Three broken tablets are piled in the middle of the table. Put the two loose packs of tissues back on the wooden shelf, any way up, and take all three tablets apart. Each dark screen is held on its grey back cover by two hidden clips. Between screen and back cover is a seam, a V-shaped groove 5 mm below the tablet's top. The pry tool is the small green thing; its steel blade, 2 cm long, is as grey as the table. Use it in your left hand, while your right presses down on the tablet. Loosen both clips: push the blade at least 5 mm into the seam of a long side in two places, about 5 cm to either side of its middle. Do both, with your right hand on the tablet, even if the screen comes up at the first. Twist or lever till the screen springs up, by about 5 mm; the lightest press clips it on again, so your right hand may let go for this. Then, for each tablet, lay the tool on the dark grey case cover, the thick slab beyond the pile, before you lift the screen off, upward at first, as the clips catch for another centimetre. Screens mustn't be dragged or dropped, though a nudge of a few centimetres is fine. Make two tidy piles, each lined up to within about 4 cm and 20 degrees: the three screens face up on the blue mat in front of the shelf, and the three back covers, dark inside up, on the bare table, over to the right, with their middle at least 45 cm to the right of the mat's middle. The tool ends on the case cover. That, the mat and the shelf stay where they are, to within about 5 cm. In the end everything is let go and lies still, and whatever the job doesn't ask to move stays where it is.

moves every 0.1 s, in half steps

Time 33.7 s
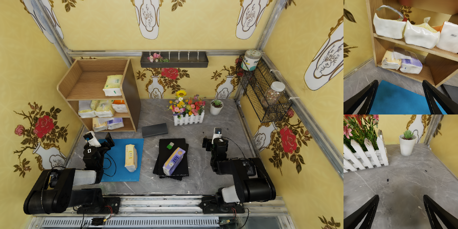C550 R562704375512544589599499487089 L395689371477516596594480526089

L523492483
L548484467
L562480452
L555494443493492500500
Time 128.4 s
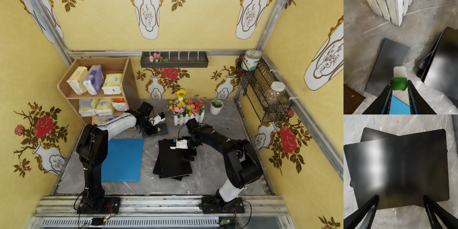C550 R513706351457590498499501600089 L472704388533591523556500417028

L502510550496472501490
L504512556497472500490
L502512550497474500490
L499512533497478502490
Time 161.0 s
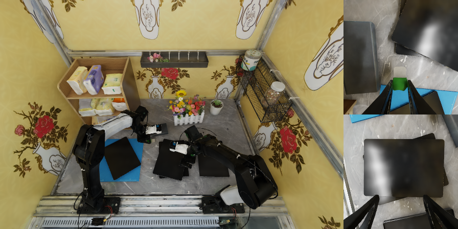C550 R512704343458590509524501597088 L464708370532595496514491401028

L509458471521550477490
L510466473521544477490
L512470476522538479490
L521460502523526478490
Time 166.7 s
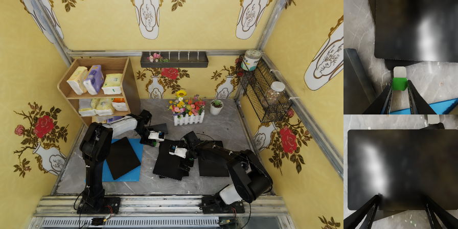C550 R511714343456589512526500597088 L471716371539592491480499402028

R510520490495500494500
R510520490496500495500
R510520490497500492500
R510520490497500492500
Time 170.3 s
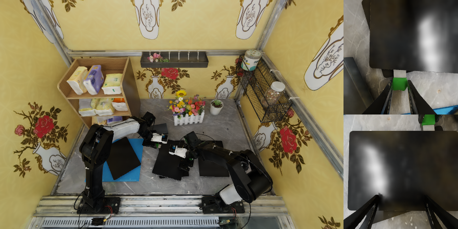C550 R510714343454588512526500596088 L474716367537593494479502402028

R518524487495500489500 L509498476492506496490
R518524487495500489500 L507498480492504496490
R518524487495500489500 L505500484494504495490
R519524489495502489500 L505500486495502496490
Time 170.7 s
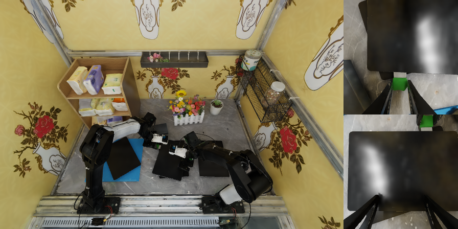C550 R510714343454588512526500597088 L475716366537593493478501403028

R518524487495502489500 L503498488495502496490
R518524487495500489500 L503498488495502496490
R518524487495500489500 L503498488495502496490
R518524487495500489500 L503500488495502496490
R518524487495502489500 L503500488495502496490
R519524489495502489500 L503500488495502496490
R518524487495500489500 L505498489495502496490
R518524487495500489500 L505498489495502496490
R518524487495502489500 L503498488495502496490
R518524487495502489500 L497500492495500496490
R518524487495500489500 L490500497495500496490
R518524487495500489500 L484502502495500496490
R518524487495500489500 L478502507495500496490
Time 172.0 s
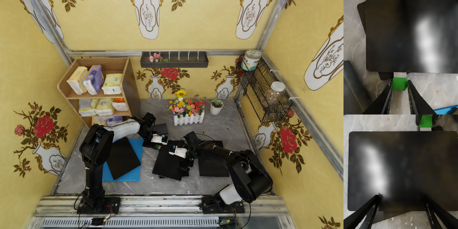C550 R510714343454588512526500597088 L475716366538592492476501403028

R519524489495502489500 L471502511
R519524489495502489500 L467502519
R519524489496502488500 L461502528
R521524487496502488500 L456502535502494503490
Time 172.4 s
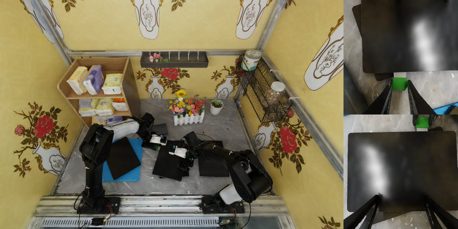C550 R510714343453588512526500597088 L474716364541590487473498404028

R521524487496502488500 L452502540504492505490
R521526487495502486500 L449504545506492508490
R522526486495502486500 L451502545507490510490
R523526488495502486500 L453502547510490510490
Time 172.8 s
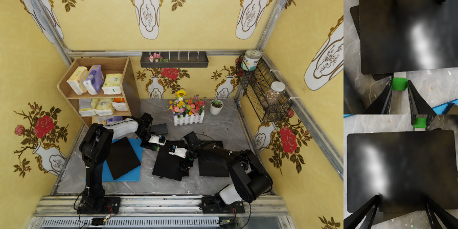C550 R509714343453587512526500597088 L473716363543589483471496404028

R523526488495502486500 L448492528511488512490
R523526488495502486500 L443482507512488513490
R525526487494502485500 L437482482512486513490
R525526487494502485500 L434478467511484515490
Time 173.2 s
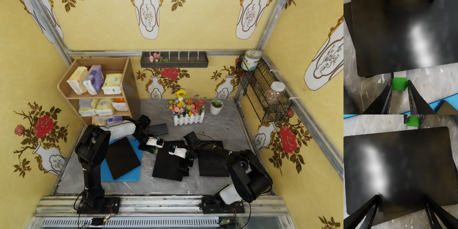C550 R509714343452587512525500597088 L469716357543589482471494404028

R526526488495504484500 L445478489514484512490
R526524488495504484500 L457480499515482511490
R529524489495504484500 L466480508519482509490
R529526489495504484500 L470480507520482507490
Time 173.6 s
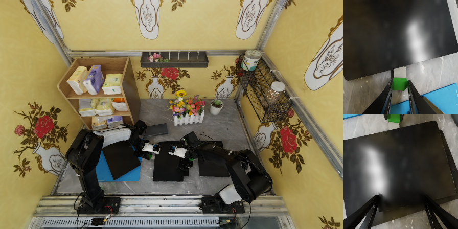C550 R509714343452587512525500597088 L465716348541589480474490404028

R529524489494504485500 L476480515522484506490
R529524489494504485500 L481482539525484507490
R528524487494504485500 L485486551526484505490
R525524487494504485500 L486492552526484505490
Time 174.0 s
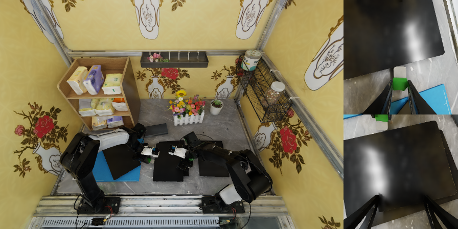C550 R509714343452587512525500597088 L465715342541589479475489404028

R526524488494504485500 L485496548528484507490
R528524487494504485500 L482496550527482510490
R528524487494504485500 L484502556527482510490
R526524488494504485500 L486506562527484510490
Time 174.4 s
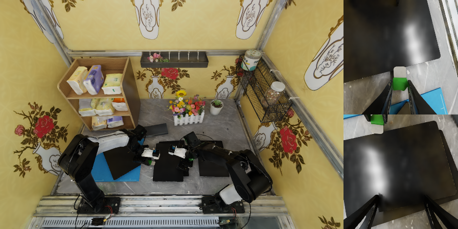C550 R509714343452587512525500597088 L466715340542588479475489404028

R528524487494504485500 L486506565527484510490
R528524487494504485500 L481506566527484513490
R528524487494504485500 L478506565527484513490
R526524488494504485500 L476506565527484513490
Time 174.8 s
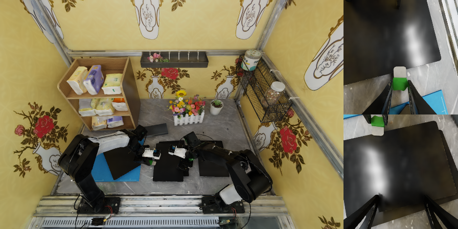C550 R509714343452587512525500597088 L467715340543588479475489404028

R528524487494504485500 L476506565527484513490
R528524487494504485500 L474506566527484513490
R528524487494504485500 L474506563525486514490
R528524487494504485500 L474506556523488515490
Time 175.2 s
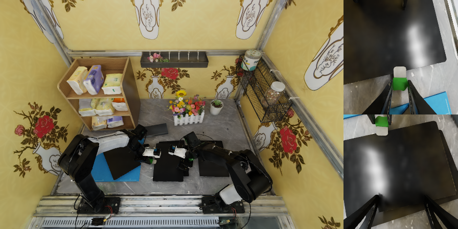C550 R509714343452587512525500597088 L467715343544588484478493403028

R528524487494504485500 L473506545521492515490
R528524487494504485500 L476506532515494514490
R527524485494504485500 L481506521511496512490
R527524485494504485500 L485504511505498511490
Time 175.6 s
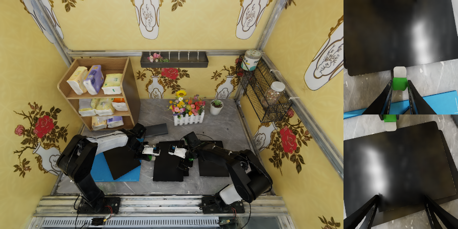C550 R509714343452587512525500597088 L465715347542590491481499402028

R528524487494504485500 L489504505503500508490
R528524487494504485500 L491504502
R528524487494504485500 L494504499
R528524487494504485500 L494504499
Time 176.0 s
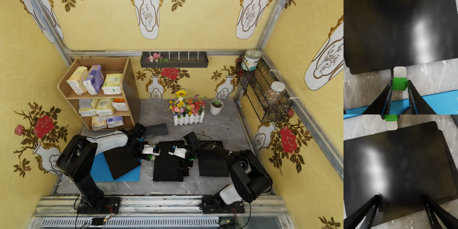C550 R509714343452587512525500597088 L465715348541591492482500402028

R528524487494504485500 L495504496
R528524487494504485500 L495504496
R528524487494504485500 L496504495
R528524487494504485500 L496504495
R528524487494504485500 L496504495
R527524485494504485500 L496504495
R528524487494504485500 L496502495
R528524487494504485500 L496502495
R518510491494504485500 L485500496
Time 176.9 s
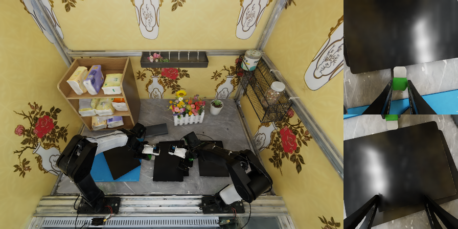C550 R509714343452587512525500597088 L465715348540591493482500402028

R511494495494504485500 L472496496
R505484496495498484500 L467492482497490502490
R497476500495490486500 L478486467498484497490
R489476495497476492500 L497478452501474492490
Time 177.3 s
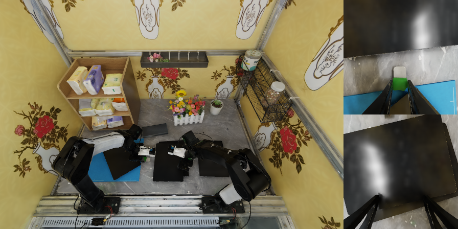C550 R510714343459591510524500597088 L456717345534594493488497401028

R481478494499464498500 L512474452502466489490
R478478494500468503500 L522478472503472488490
R475480493499466506500 L533482481504476485490
R473484490499466508500 L536488488504476485490
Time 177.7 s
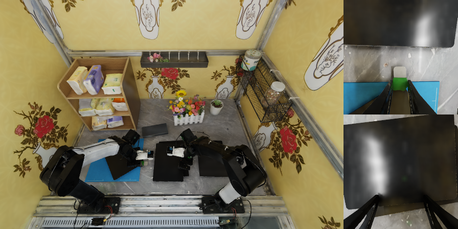C550 R510714343461592505512500599088 L455716338533594498502497400028

R476490491499472508500 L540494490504482485490
R477496489499480508500 L544496500505490484490
R483496490499486508500 L543492508505494484490
R487502489498490507500 L539490509505498484490
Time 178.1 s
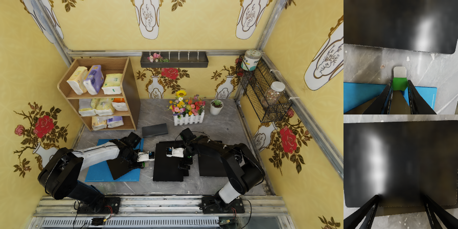C550 R509714343460592503505499600088 L456717337533594500508498400028

R491506487498492507500 L534490505504500485490
R492508489498492507500 L531490502504502485490
R496512488498492507500 L530490500502502486490
R502518486498494504500 L530492500502502486490
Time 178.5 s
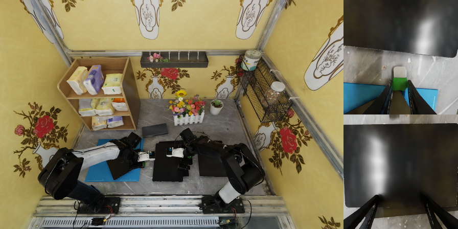C550 R508714343457590502504500600088 L457717338534594502509499400028

R505520486497494502500 L527490500502502486490
R504518485497494500500 L522492499499502488490
R505518486498494497500 L515492497498502491490
R505518486498494497500 L509494498
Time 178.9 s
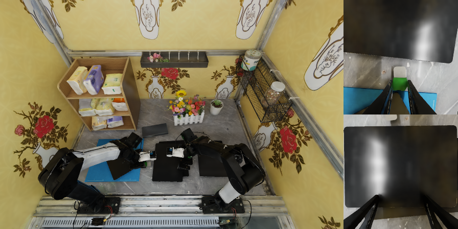C550 R508714343456590502504500600088 L459716338538593502508498400028

R505518486498494497500 L504496499
R505518486498494497500
R507518485498494497500
R507518485498494497500
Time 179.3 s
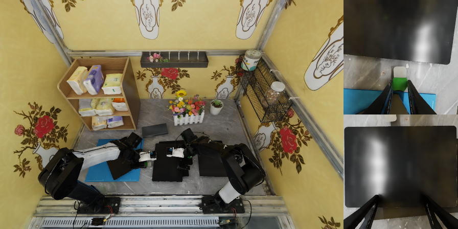C550 R507714343455589502504500600088 L460716337539592501508498400028

R507518485496494495500
R507518485496494495500
R507518485496494495500
R507518485496494495500
R507518485496494495500
R507518485496494495500
R507518485496494495500
R512522489496494495500 L508498494501504502490
R516524491496494495500 L517498485501508502490
R516524491496494495500 L520498480501512502490
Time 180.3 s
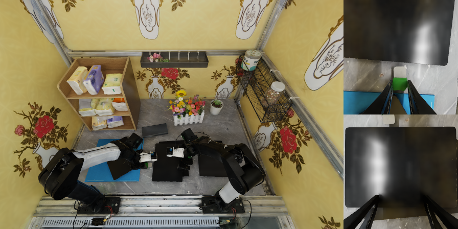C550 R507714343454589502503500600088 L461716336540592500505498400028

R515524489498494494500 L521498482503512500490
R513524488497494492500 L517498485503510500490
R515524489497496492500 L517498485503508500490
R516524491498496491500 L510498490500506500490
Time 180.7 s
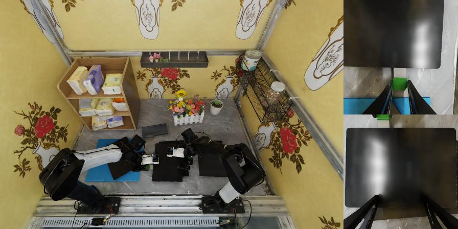C550 R507714343453588501503500600088 L464716333539592498500498400028

R516524491498496491500 L508498494
R516524491498496491500 L513496498502502499490
R516524491498496491500 L523492501
R516524491498496491500 L526490498
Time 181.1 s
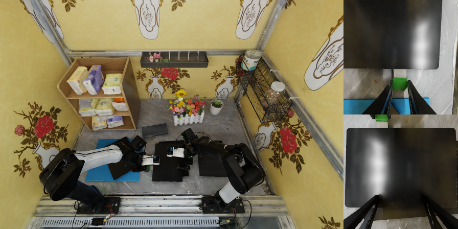C550 R507714343453588501503500600088 L464716332538593498499499400028

R516524491498496491500 L526488495502502496490
R516524491498496491500 L527488490502502493490
R516524491498498491500 L527490483501502492490
R516524491497498492500 L526490478500504490490
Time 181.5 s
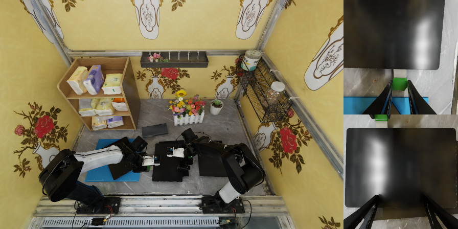C550 R507714343453588501502500600088 L464716332535594501500501400028

R516524491498498491500 L525490474497504490490
R516524491497498490500 L524492475497504490490
R516524491497498490500 L523492481497504490490
R517524493497498490500 L522492486499506488490
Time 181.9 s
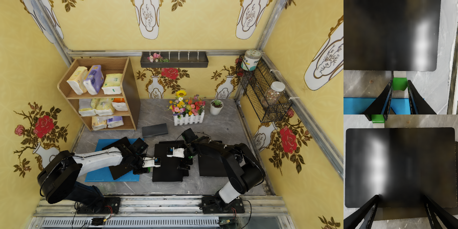C550 R507714343453588501502500600088 L465716330535594501501500400028

R517524493497498490500 L518494494500506490490
R517524493497498490500 L514496499500506490490
R517524493497498490500 L512498503498506491490
R517524493497498490500 L512498503498506491490
R517524493497498490500 L516498501497506490490
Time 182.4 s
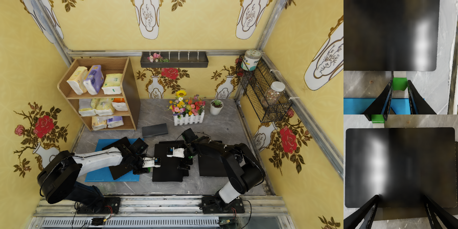C550 R507714343453588501502500600088 L465716330535594500499501400028

R517524493497498490500 L516498501497504490490
R517524493497498490500 L516498501498504491490
R517524493497498490500 L516498501498504491490
R517524493497498490500 L516498501498504491490
R517524493497498490500 L516498501498504491490
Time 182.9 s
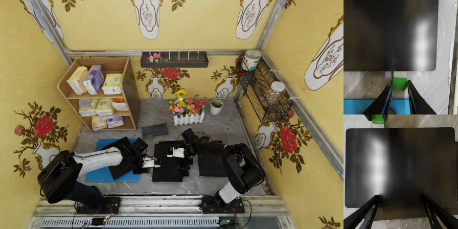C550 R507714343452588501502500600088 L465716330536593500499500400028

R517524493497498490500 L514498502498502491490
R517524493497498490500 L513496501500502493490
R517524493497498490500 L511496502
R517524493497498490500 L510496503
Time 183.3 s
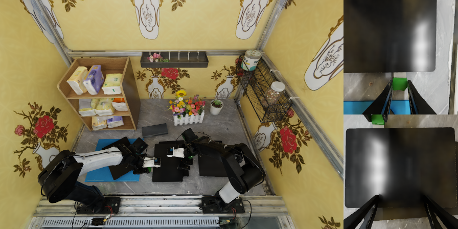C550 R507714343452588501502500600088 L465716330537593499498500400028

R517524493497498490500 L510496503
R517524493497498490500 L508496501
R517524493497498490500 L510496503
R517524493497498490500 L508496504
R517524493497498490500 L508496504
R517524493497498490500 L508496504
R517524493497498490500 L508496504
R517524493497498490500 L508496504
R517524493497498490500 L507496502
R517524493497498490500 L505496504
R517524493497498490500 L505496504518500497490
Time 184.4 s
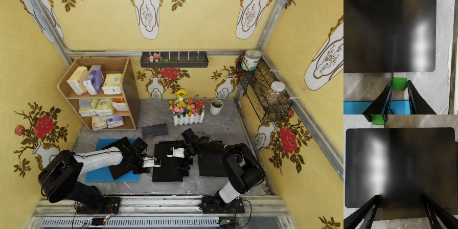C550 R507714343452588501502500600088 L466716330538592499498499400028

R517524493497498490500 L504496505530500498490
R516524491497500490500 L502494506545500497490
R516524491497500490500 L499492508552500499490
R516526491497500490500 L498492511554500503490
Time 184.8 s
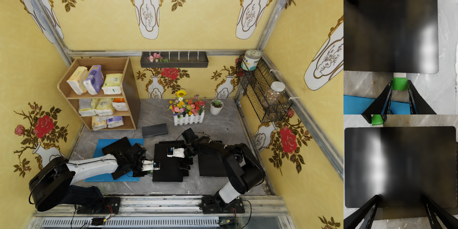C550 R507714343452588501501500600088 L466716329542590514499516401028

R516526491497500490500 L497490512555500504490
R516526491497500490500 L495490514556500506490
R516526491497500490500 L492492516558498505490
R516526491497500490500 L479496525546490509490
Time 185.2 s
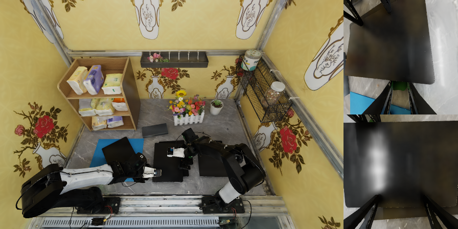C550 R507714343452588501501500600088 L469715327547583530494537407028

R516528491496500488500 L469496532534484512490
R516528491496500488500 L466496532523484515490
R517528493496500488500 L462496533521484515490
R512512493496500488500 L462496533519484513490
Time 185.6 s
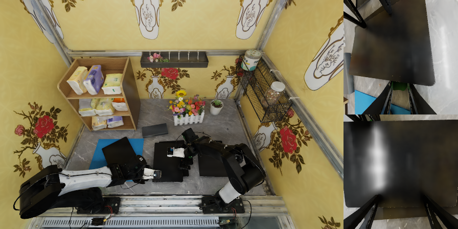C550 R507714343452588501501500600088 L469715327548581533494541409028

R509498496496500488500 L464496532519484513490
R509494496496500488500 L464498532518484514490
R506484498499500488500 L461502528510484517490
R502478499500498493500 L457506526503484520490
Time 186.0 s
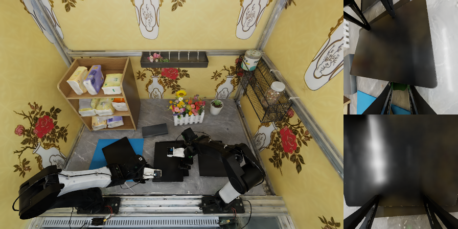C550 R508714343456590501502500600088 L470713328550579535495543410028

R497472500 L456508525497486520490
R492466503 L458508524493486520490
R485460503 L457514516491488522490
R482458506502498506500 L458518511492490523490
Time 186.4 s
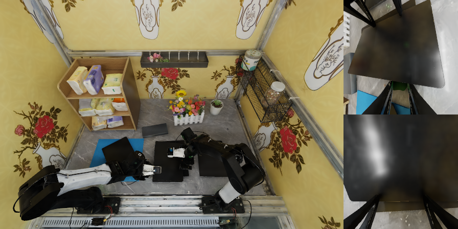C550 R510713342461592499502502600088 L470712330551580532497539408028

R480460507502498509500 L456524508482490526490
R480464507503498510500 L456526508470492527490
R479464508503498510500 L456526508460492527490
R480464510504498509500 L457526502455494526490
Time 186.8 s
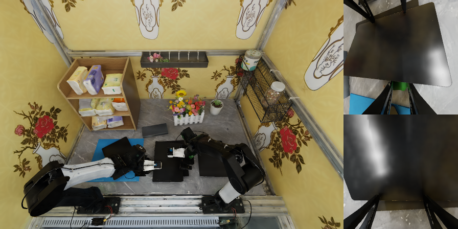C550 R510713342462592498502503600088 L470711332550584521498525403028

R480464510504498509500 L454528491450498527490
R480468510504498509500 L454530484447500526490
R484476502502498509500 L453528480460500527490
R489484498500500507500 L453528473473500525490
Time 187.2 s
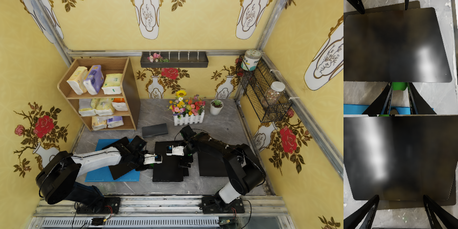C550 R508710343459591500501500600088 L471712334549587504497506400028

R493492498 L453524473483500525490
R496496498 L452526475488498524490
L453524480489496525490
L454524481491496524490
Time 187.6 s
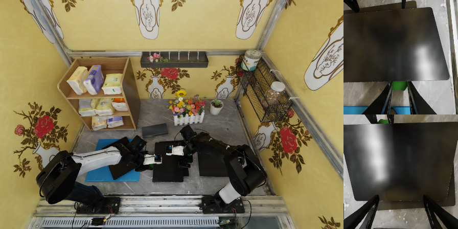C550 R508709343458591500501501600088 L470712333549587501496504400028

L455524483491496524490
L461520487494496522490
L467518489494498519490
L476514491495498514490
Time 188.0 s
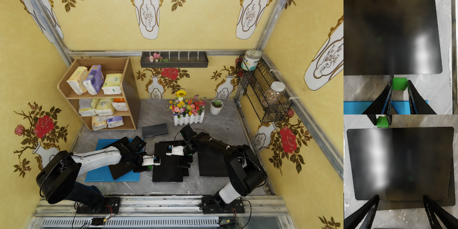C550 R508709343457591500502501600088 L466714332542591500497501400028

L485508493496498508490
L492504496
L496504498
L498502497
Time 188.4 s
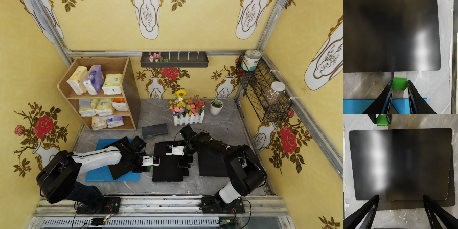C550 R508709343457591500502501600088 L465715331540592500497501400028

hold
hold
L484502499
L470502500
L457498499
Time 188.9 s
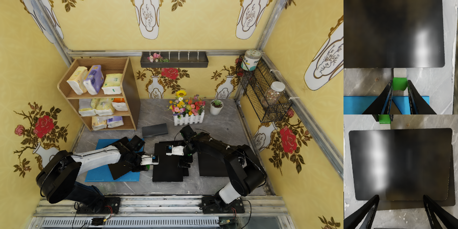C550 R508709343457591500502501600088 L463715333540592500500501400028

L452494493
L464466509499506498490
L478440524498508497490
L497436547498500497490
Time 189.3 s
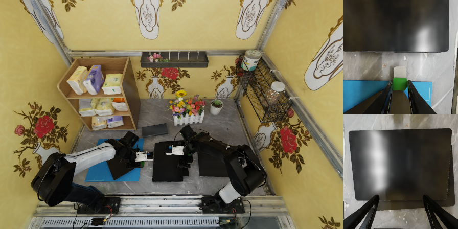C550 R507709343457590500502501600088 L456710338538592503502502400028

L512444561498492494490
L512474541493490498490
L514496542489484498490
L521500552490476497490
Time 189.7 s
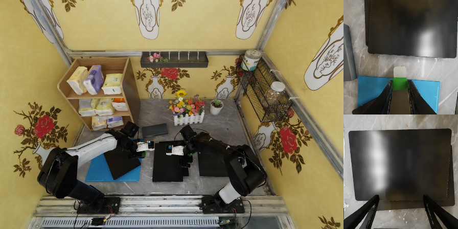C550 R507709343457590500502501600088 L458705348539592505507502400028

L525500568495470496490
L527498577498464497490
L525498585500462497490
L525498588500462497490
